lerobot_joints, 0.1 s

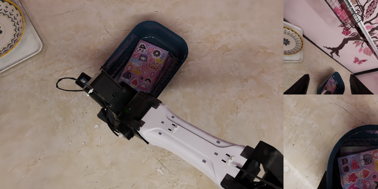R joints 47 124 91 -31 7 -8, 364 57 38, 40 22 -89, 76 -62 18, 3. L joints 0 61 54 -9 10 -46, 368 283 319, 95 -15 -26, 9 -68 72, 68. Camera 158 -3 761, 29 -1 -96, -6 -100 0
{"right_j1.pos": 46.7, "right_j2.pos": 124.3, "right_j3.pos": 90.9, "right_j4.pos": -30.6, "right_j5.pos": 7.4, "right_j6.pos": -7.9, "right_grip.pos": 4, "left_j1.pos": 0.4, "left_j2.pos": 60.9, "left_j3.pos": 54.2, "left_j4.pos": -9.2, "left_j5.pos": 9.7, "left_j6.pos": -46.4, "left_grip.pos": 77}

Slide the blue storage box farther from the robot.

{"right_j1.pos": 48.2, "right_j2.pos": 121.9, "right_j3.pos": 90.7, "right_j4.pos": -28.3, "right_j5.pos": 14.5, "right_j6.pos": -14.0, "right_grip.pos": 0, "left_j1.pos": -5.8, "left_j2.pos": 61.1, "left_j3.pos": 53.8, "left_j4.pos": -6.3, "left_j5.pos": 4.7, "left_j6.pos": -53.3, "left_grip.pos": 77}
